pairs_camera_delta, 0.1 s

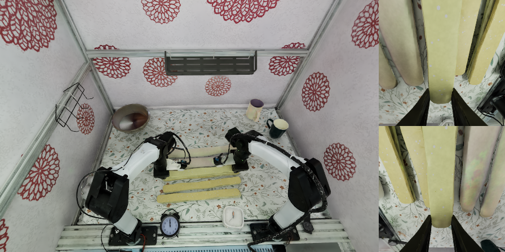R 226 205 869, -1 63 78, -4 -77 63, 35. L -127 233 855, 0 65 76, 11 75 -65, 35. Camera 892, 0 -63 -77

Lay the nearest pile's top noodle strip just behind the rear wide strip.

R: position x=+3 y=-60 z=+53 rotation rx=+2.2 ry=-0.7 rz=-2.1 grip=-10 | L: position x=-3 y=-67 z=+50 rotation rx=+3.4 ry=+0.7 rz=+2.2 grip=-11
